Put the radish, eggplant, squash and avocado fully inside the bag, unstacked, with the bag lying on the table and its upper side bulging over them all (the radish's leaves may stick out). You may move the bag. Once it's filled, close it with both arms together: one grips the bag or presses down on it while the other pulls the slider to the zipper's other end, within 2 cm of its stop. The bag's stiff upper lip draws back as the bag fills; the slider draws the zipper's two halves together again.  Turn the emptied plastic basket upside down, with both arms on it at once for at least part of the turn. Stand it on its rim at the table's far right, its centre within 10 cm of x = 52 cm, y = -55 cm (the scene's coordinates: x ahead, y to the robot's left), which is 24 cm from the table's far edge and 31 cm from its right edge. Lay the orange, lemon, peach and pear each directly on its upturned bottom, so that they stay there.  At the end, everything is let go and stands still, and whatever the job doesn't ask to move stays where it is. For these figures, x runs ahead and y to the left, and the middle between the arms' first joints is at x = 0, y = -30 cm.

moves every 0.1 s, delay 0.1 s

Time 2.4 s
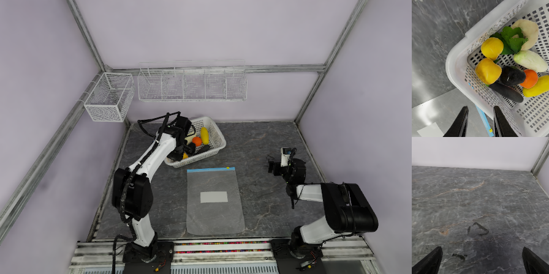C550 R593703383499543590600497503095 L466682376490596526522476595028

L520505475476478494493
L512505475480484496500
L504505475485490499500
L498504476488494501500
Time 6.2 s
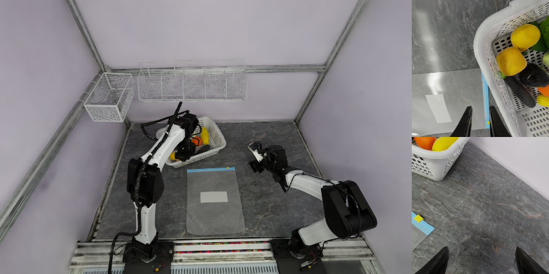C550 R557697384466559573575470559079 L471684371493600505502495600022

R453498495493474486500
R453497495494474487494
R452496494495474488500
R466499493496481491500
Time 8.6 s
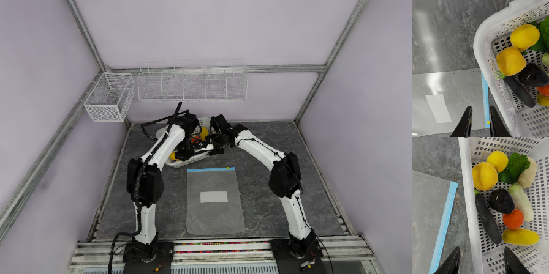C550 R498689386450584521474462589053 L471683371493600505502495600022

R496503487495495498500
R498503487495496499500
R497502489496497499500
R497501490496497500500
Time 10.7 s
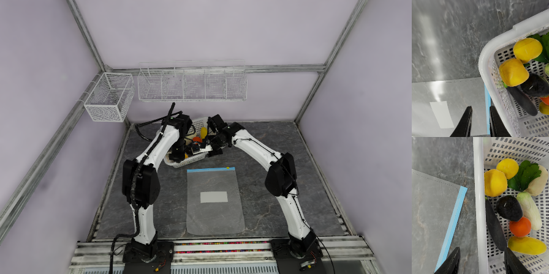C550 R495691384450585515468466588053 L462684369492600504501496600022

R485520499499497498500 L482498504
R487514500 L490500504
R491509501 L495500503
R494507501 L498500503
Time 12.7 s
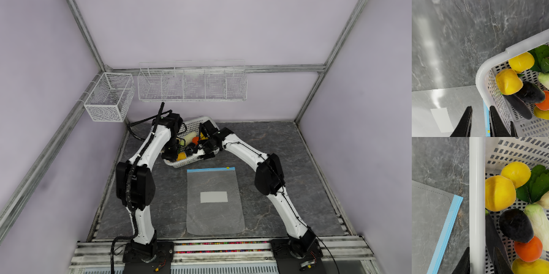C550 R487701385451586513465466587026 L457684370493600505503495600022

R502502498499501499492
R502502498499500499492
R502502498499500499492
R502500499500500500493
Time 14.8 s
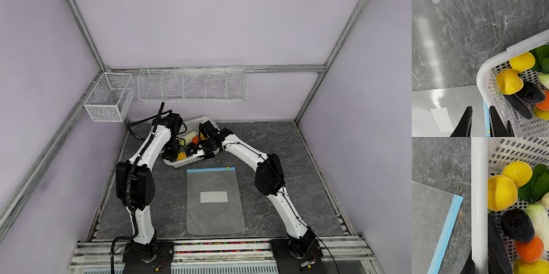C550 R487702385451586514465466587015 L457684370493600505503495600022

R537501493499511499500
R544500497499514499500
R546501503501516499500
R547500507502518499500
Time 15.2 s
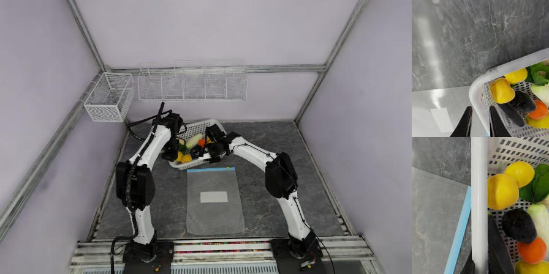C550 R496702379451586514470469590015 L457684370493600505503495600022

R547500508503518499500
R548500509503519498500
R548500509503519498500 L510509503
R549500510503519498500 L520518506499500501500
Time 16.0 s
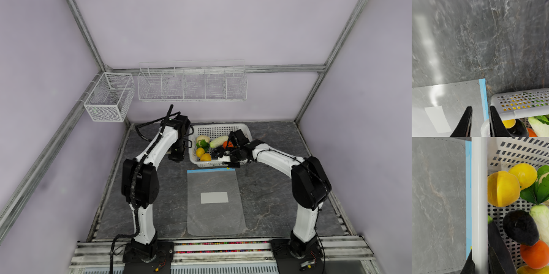C550 R523702376455586526498470595015 L466690372493600504505497600022

R551500508504519496500 L533535515498497501500
R551500508503519496500 L534535514498497501500
R549500508503518496500 L533534512498498501500
R544500507503516496500 L528533510498498501500
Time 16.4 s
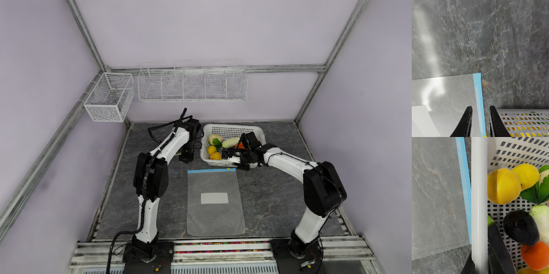C550 R536702375460586531512471595015 L476699377493600503504498600022

R538500507504514496500 L523529507498498501500
R528500508504511496500 L515521505498498501500
R519499509504508496500 L513519504498498501500
R514499509503506496500 L512519503498498501500
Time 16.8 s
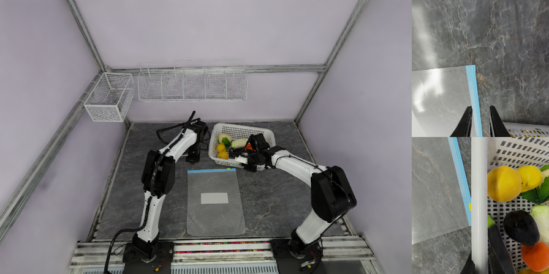C550 R543702374462586534518471594015 L481703378493600502503498600022

R512499509504506496500 L513521502497499502500
R512499509504506496500 L513522501497499502500
R512499509504506496500 L511521501497499502500
R511499509503505496500 L509519500497499502500
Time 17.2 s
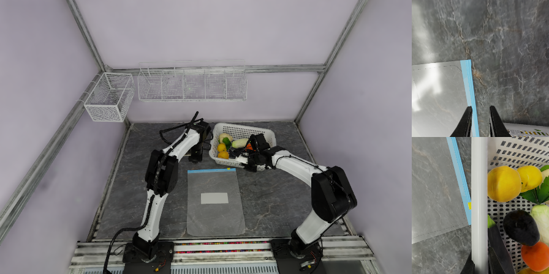C550 R543702374463586535520470594015 L484705380493600502503498600022

R510499508503504496500 L509518501497499502500
R507499507503503497500 L509518500497499502500
R504499504502501498500 L507518498496499502500
R501500503 L504517495496500502500
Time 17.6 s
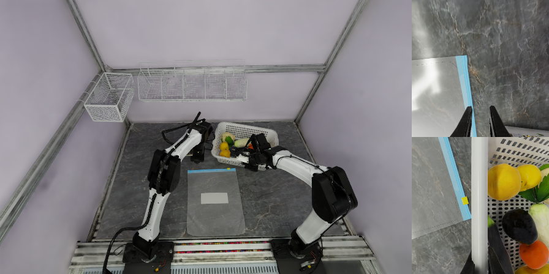C550 R546702376467586538522468592015 L486707381493600503502497600022

L503515495496500502500
L502514495496500502500
R498500500 L502514495496500502500
R498500500 L502514495496500502500
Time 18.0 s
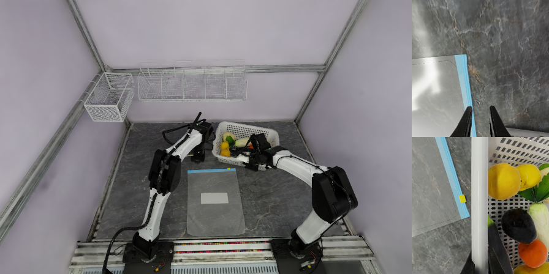C550 R546702376468586539523467592015 L487707381493600503502498600022

R498500500 L502513495497500502500
R498500500 L501508496
R498500500 L500503498
R498500500 L499501499
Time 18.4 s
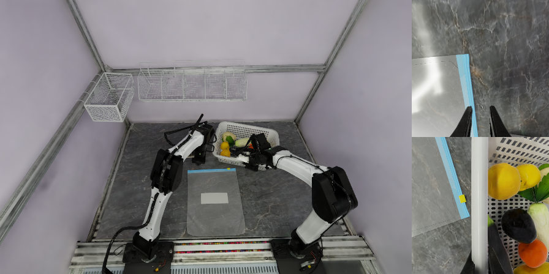C550 R546702376468586539523467592015 L487710380491600500503500600022

R498500500 L498501499
R498500500 L498501499
R498500500 L498502499
R498500500 L498501499
R498500500 L498501499
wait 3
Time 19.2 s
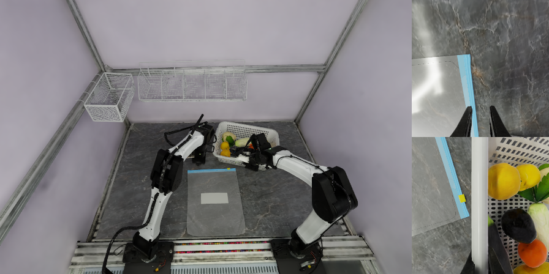C550 R547702377468586539523467592015 L487711380491600500502501600022

hold
hold
R499500500500500500529 L503507498
R499500500500500500529 L506512496500501500500
R498499500500500501516 L508515496
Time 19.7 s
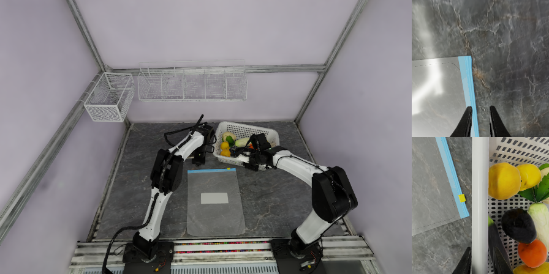C550 R547702377468586539522467592035 L487712379490600499502502600022

R498498500 L510510499502502499500
R498498500 L509510501502502498500
R498498500 L506509503502501498500
R498498500 L505509504
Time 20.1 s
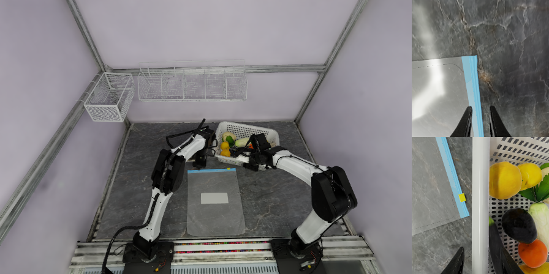C550 R547702377469587539522467592043 L488716377490599498504503600022

R498498500 L505509504
R498498500 L505509504
R498498500 L504511503
R498498500 L504509502501501499490
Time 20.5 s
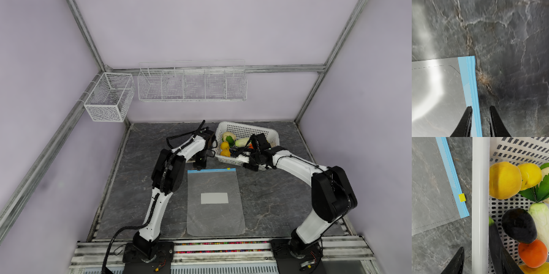C550 R547702377469587539522467592043 L488718378490600499504501600022

R498498500 L503507502501501499490
R499498500 L503504502501501499495
R499498500 L504502503
L504502502
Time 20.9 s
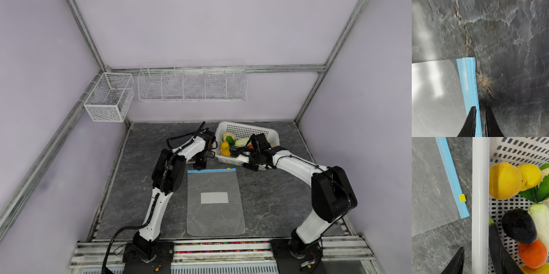C550 R547702377468586539522467592043 L488719378490600499504501600012

L504502502
L503502501500501500487
L502502501500501500487
L502501500
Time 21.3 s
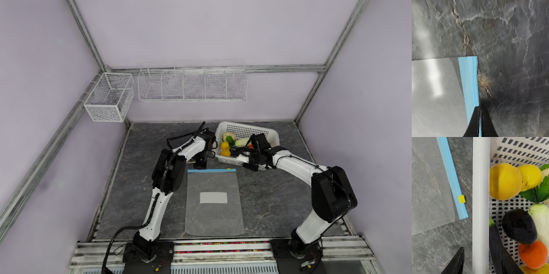C550 R546702377468586539522467592043 L489720378491600500503501600004

L502501501
L502501501
L502501501
L502501501
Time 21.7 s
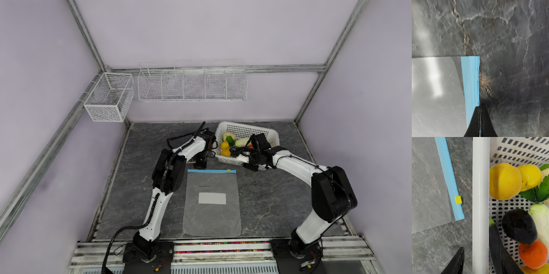C550 R546702377468586539522467592043 L489720378491600500504501600003

hold
hold
hold
R506486496500501500500 L497498506501503500497
R512473492499502499500 L494494512501506500497
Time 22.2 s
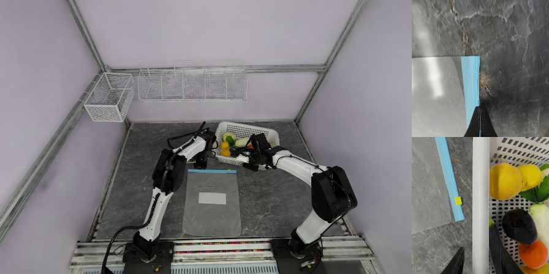C550 R546702377468586539522467592043 L489720378491600500504501600003

R516464489 L492491516502508500497
R520463504496506499511 L490485516502510500497
R524470517493510498511 L487479515502510500497
R524482521490511497506 L486475513502509500497
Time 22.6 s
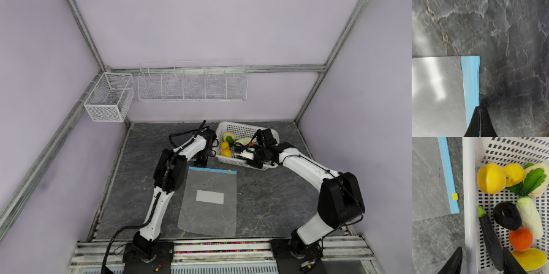C550 R551691377469586541526466590051 L490719382491600502514499599003

R525500522485513496511 L485473513502512500497
R526513521482513495511 L484472512502515501497
R524515519483513495506 L485473510502515501497
R526519520484513495511 L486472509502516501497
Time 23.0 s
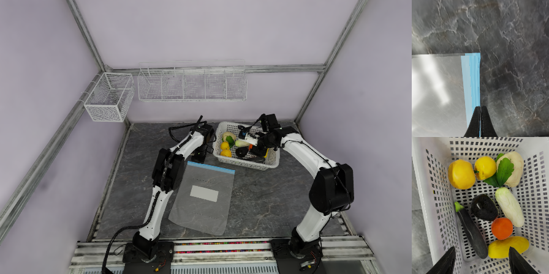C550 R557685389474589538538473589064 L488714386493600505526497596003

R526523520484513495510 L487472506502516500497
R525525521485513495505 L488470506503516500497
R526530522484513494510 L489468504504516499497
R526533520484513494510 L490462503505517498497
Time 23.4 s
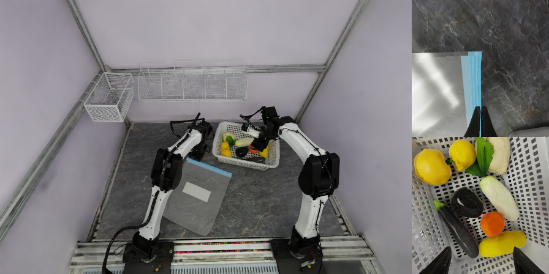C550 R563689399480593532549481585076 L486712388493600506542497591003

R524530517485512495505 L492459503506516497497
R518524505488508495500 L492452499507518496497
R512517495490505496500 L493449495507521495497
R507510490493502496500 L492449489506523495497
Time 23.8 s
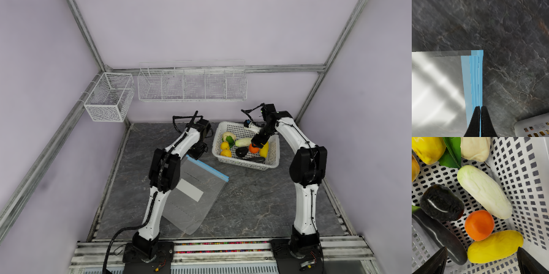C550 R568695407485596525557488581083 L485707388495599509558496581003

R505508493495501496500 L493450487506524495497
R504508494495500496500 L493453483506525494497
R504507495496500497500 L493454480506525494497
R503507496496500497500 L492455477506526494497
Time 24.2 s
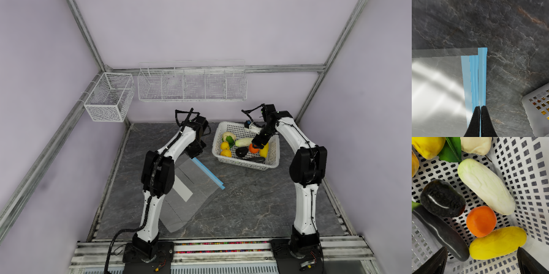C550 R569696405486596523558489581083 L484698384500599511576492565003

R502508497497500498500 L492455477506526493497
R501506498 L491456475506526493497
R501503499 L490457473506526493497
L487458470505526493497
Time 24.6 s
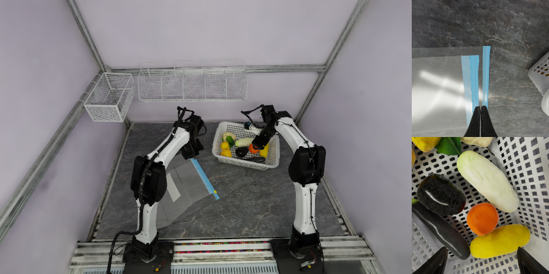C550 R570697404489597520558490581083 L483689376508599512589488543003

L486459468504526493497
L483460467504526493497
L482461466503526493497
L479462466503526493497
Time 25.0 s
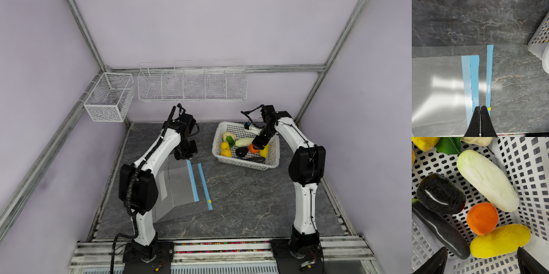C550 R570697404489597520558490581083 L479681368515598511597483519003

L479465468502525493497
L483472473502520494497
L485475476502517495497
L487476479502515495497
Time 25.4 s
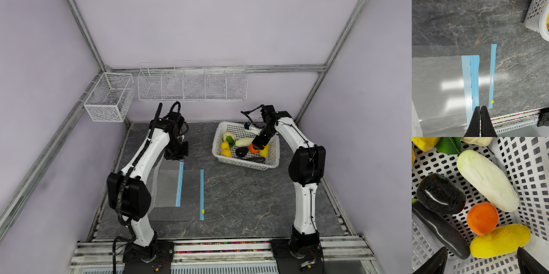C550 R570697404489597520558490581083 L472674361521598506598479496003

L487475481502513495497
L488474484503511494497
L490473488504509494497
L492474489505507494497
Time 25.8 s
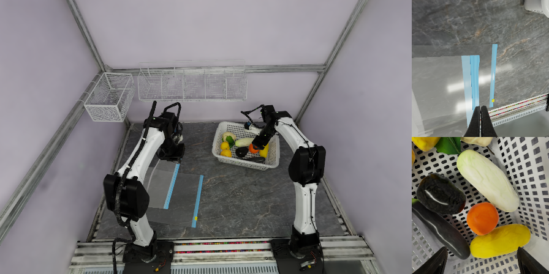C550 R570697404489597520558490581083 L469672358523597501597477487003

L493475490505506495497
L493476490505506495497
L493475491505505495497
L494477492505504495497
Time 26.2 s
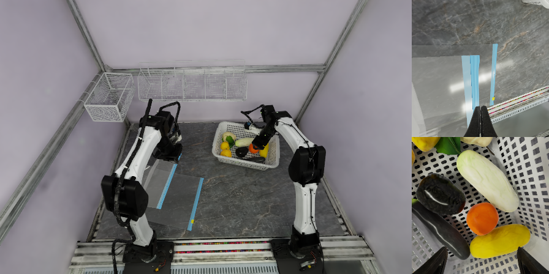C550 R570697405489597520558490581083 L466670357524597499595476480003

L496479493505502495497
L499481493504501496497
L500482494504500496497
L500482495505499496497
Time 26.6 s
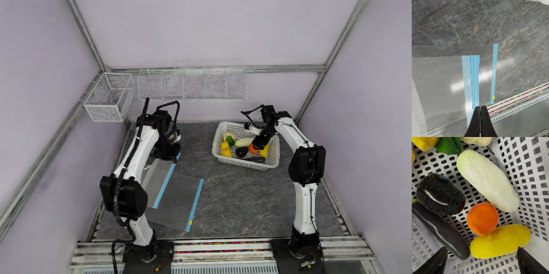C550 R570698404489597520558490581083 L465669356525597499594475477003

L500483495505499496497
L500485496504499496497
L500488497503499497497
L500495499
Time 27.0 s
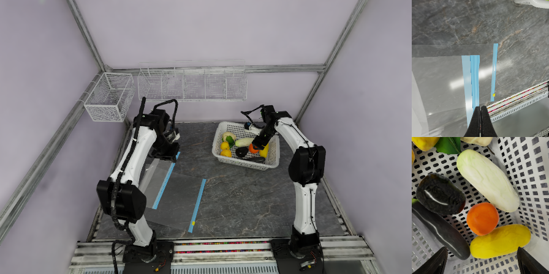C550 R570698404489597520558490581083 L465665355528596502594474476003

hold
hold
L500502501
L500502501
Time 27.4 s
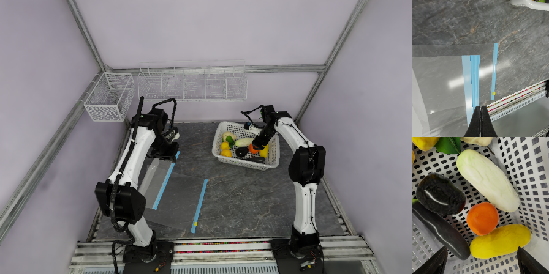C550 R570698404489597520558490581083 L465664354529596502593472477003

hold
hold
hold
hold
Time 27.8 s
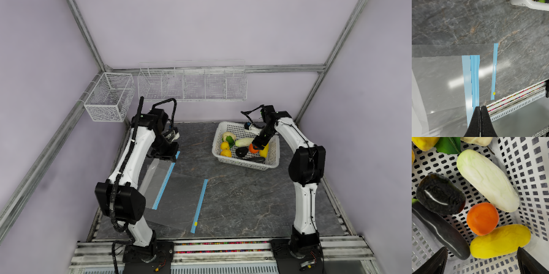C550 R570698404489597520558490581083 L465664354529596502593472477003

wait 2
R498514504
R497528508
R498527507
R497532510
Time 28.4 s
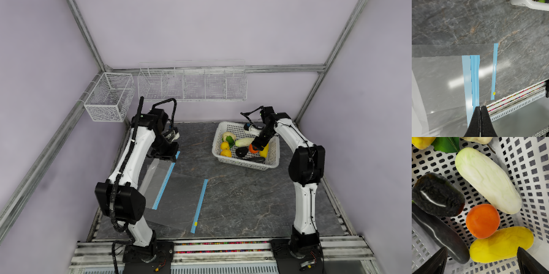C550 R570701405489597520558490581083 L465664354529596502593472477003

R496538512
R496539512
R496538510
R495532508
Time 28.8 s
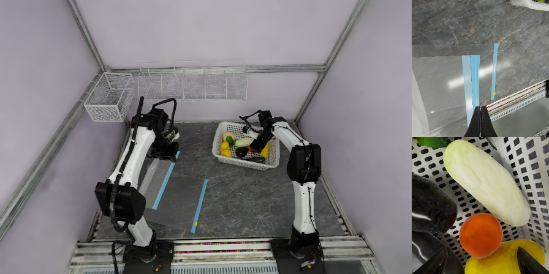C550 R569711407489597520558490581083 L465664355529596502593472477003

R495528508
R495522506
R496517503
R496514501498501500495
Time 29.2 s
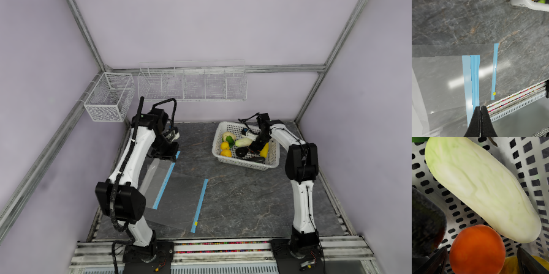C550 R569715409489597522558489581083 L465665355529596502593472477003

R496513500498501500495
R496513500498500500492
R496512500498500500492
R496512500498500500492
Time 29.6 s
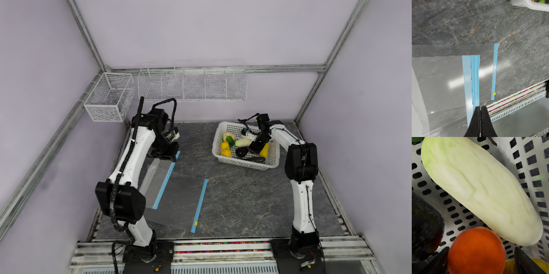C550 R569715410489597522558489581075 L465665355529596502593472477003

R496511499498500500492
R496511499498500500492
R496509499498500500492
R497505500499501500492
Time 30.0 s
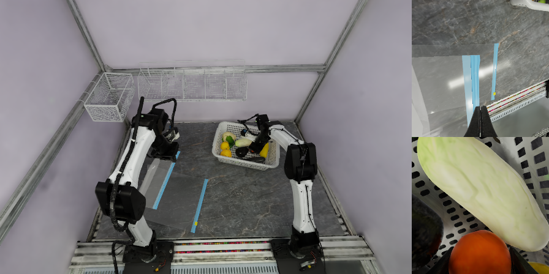C550 R569717409489597520558490581063 L465665355529596502593472477003

R499501501500501500492
R499499501500501500492
R499499501500500500492
R499499501500500500492
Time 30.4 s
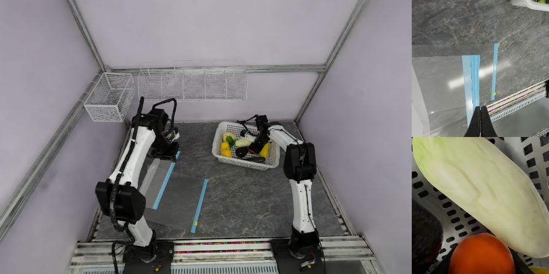C550 R568718409489597520559490580058 L465665355529596502593472477003

R499499501500500500495
R499499501500500500506
R500484500
R500468499
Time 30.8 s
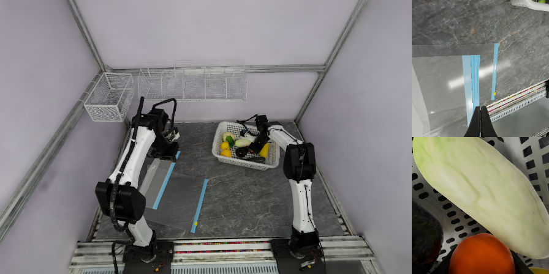C550 R568718409489597520559491580057 L465665355529596502593472477003

R501454499
R502447497
R504463493
R505481489497500499500
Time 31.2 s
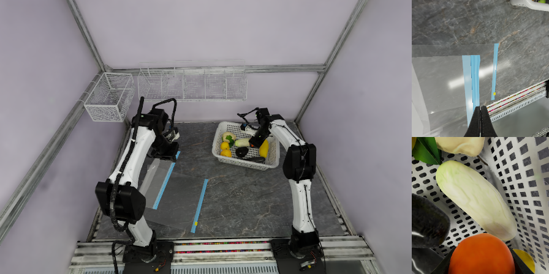C550 R567706412488597523558488580057 L465665355529596502593472477003

R505496487496500499500
R504496491
R504496494
R504496494
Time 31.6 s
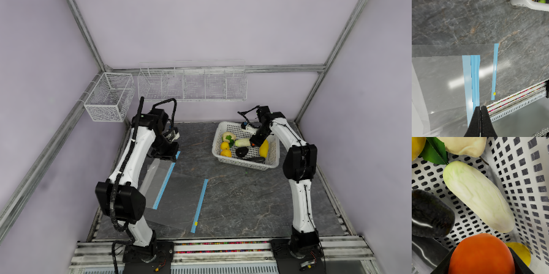C550 R567704411488597521558490581057 L465665355529596502593473477003

R504495495
R503495496
R503492499
R502490501
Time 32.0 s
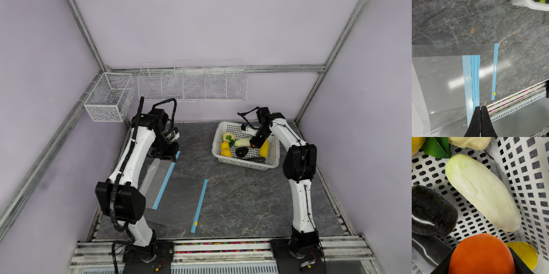C550 R567705409489598518558492581057 L465665355529596502593473477003

R502490501
R502491502
R501494502
hold
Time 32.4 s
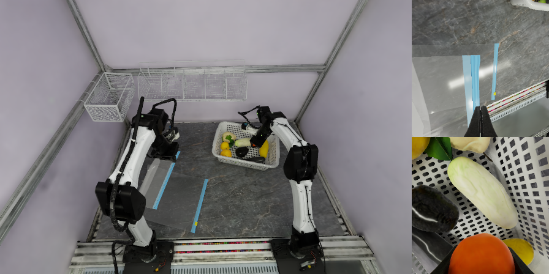C550 R567703409488597520558491581057 L465665355529596502593473477003

R500503501
R501503501
R501503501
R500502501
R500502501
R500502501
R500502501
R500502501
R500502501
R496495488500499500500
R490489475500497500500
R488482466500497500500
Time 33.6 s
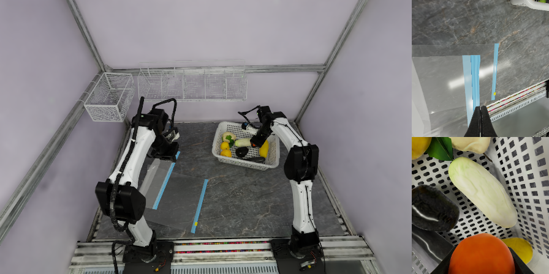C550 R568703407488598519558491581057 L465665355529596502593473477003

R482470465503496500500
R479465468505495501500
R481470467504496501500
R484475465502496500500
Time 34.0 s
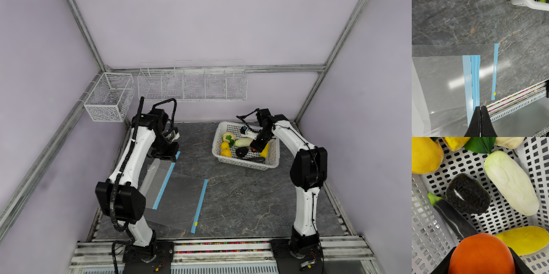C550 R563696395488598518554491584057 L465665355529596502593473477003

R485479463501497500500
R485480463501497500500
R484479461
R485478460500498500500
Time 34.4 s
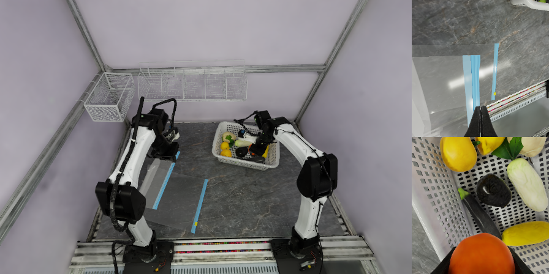C550 R559689385486597519549490587057 L465665355529596502593473477003

R486479459499498500500
R487482457
R487484456498499499500
R488486456497499499500
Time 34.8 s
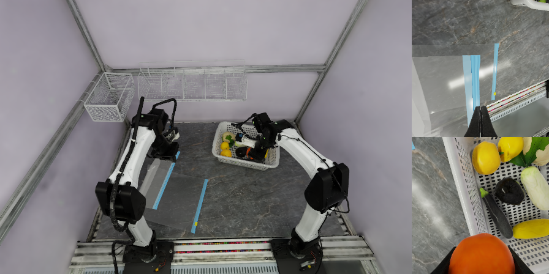C550 R554682373485597520544489589057 L465665355529596502593473477003

R488500458
R489514459497501499500
R491522464498502499500
R493529481500503500500
